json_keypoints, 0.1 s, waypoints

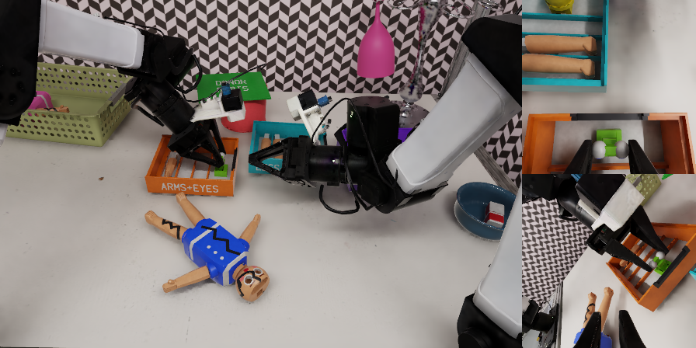R 315 -50 106, 32 93 -20, 60 -36 -72, 17. L 401 22 48, -8 -63 -77, -100 7 4, 29. Camera -157 -24 480, 76 -5 -65, -4 -100 3
{"right": {"points": [276.2, -161.0, 129.9, 303.5, -43.1, 119.7, 325.7, -56.4, 93.1]}, "left": {"points": [410.3, 97.8, 140.9, 376.5, 24.2, 48.9, 425.8, 20.6, 47.0]}}

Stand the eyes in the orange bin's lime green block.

{"right": {"points": [275.6, -161.6, 129.9, 302.8, -43.6, 120.3, 325.4, -57.0, 93.1]}, "left": {"points": [409.4, 97.1, 137.6, 390.0, 23.2, 44.5, 409.9, 21.8, 43.6]}}
